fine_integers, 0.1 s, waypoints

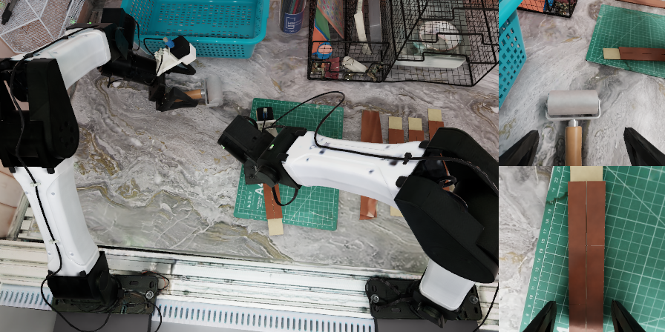R 267 -13 26, 36 4 -93, 10 -99 0, 52. L 449 164 61, 6 -78 -62, -99 -13 6, 86. Camera -1 -3 721, 36 4 -93, 2 -100 -4
26701,-1308,2568,-30645,-1550,-5765,5160,44902,16429,6143,18107,-15432,8182,8563

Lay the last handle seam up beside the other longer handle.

26503,-1556,1414,-30713,-1687,-5709,5186,45056,18181,11336,18250,-15715,8748,8680
